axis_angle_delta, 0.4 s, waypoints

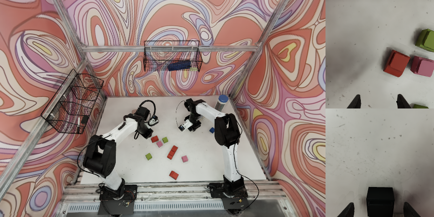R 399 -156 30, -2 -1 -100, 84 54 -2, 60. L 323 154 85, 21 -20 -96, -68 -73 0, 44. Camera -116 59 876, 64 -1 -77, -2 -100 0

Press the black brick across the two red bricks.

right position: 0.3 -0.2 -1.3; rotation: 0.33 -0.94 0.07 0.9; gripper: 6.2
left position: 0.0 0.0 0.0; gripper: 4.3
